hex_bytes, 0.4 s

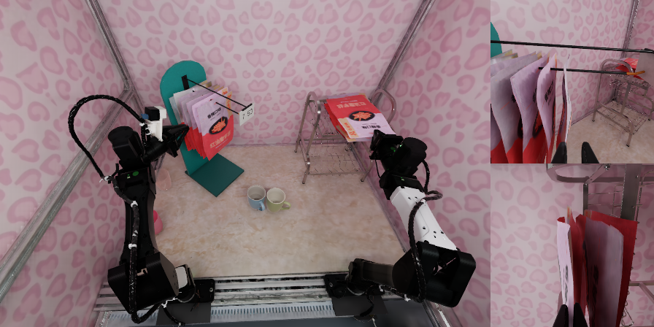R 482 490 576, 9 2 100, 1 100 -2, 3. L -197 418 515, 64 -3 77, 77 -7 -64, 13. Camera 870, 0 75 66, 100 0 0

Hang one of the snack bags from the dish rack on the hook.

7FF6C07CC9177EF808FF678DA5B7EE82C7E897DD93
